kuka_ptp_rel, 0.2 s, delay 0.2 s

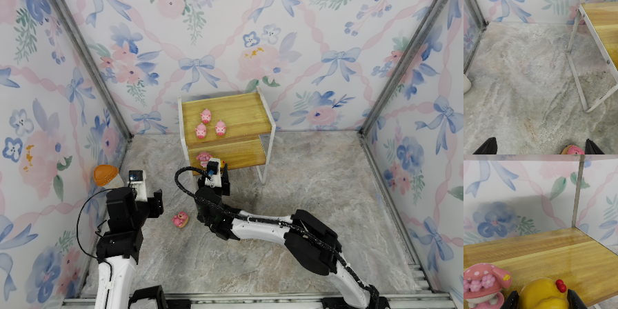R joints 63 131 96 35 73 0, 399 111 220, 98 -18 -1, -18 -98 0, 36. L joints 10 48 41 -24 7 4, 304 334 217, 85 2 -53, 2 -100 -1, 69. Camera -79 63 907, 61 1 -79, -1 -100 -2

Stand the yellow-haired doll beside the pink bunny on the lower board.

R: PTP_REL {A1 -1.39, A2 1.62, A3 1.62, A4 0.01, A5 -1.41, A6 -0.01}
R: GRIP(31.4)
L: GRIP(70.2)
